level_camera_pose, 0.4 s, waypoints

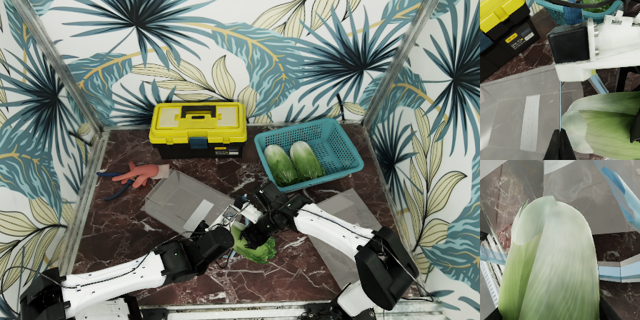R 22 891 310, -59 80 -10, 52 48 71, 63. L -52 821 324, 25 61 75, 81 29 -50, 1. Camera 996, 0 83 56, 100 -1 0
R506723327441580490552548571063 L487705331525561575581529450001

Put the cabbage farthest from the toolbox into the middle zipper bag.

R500739333441580503561543567059 L488717332527560575582528449000
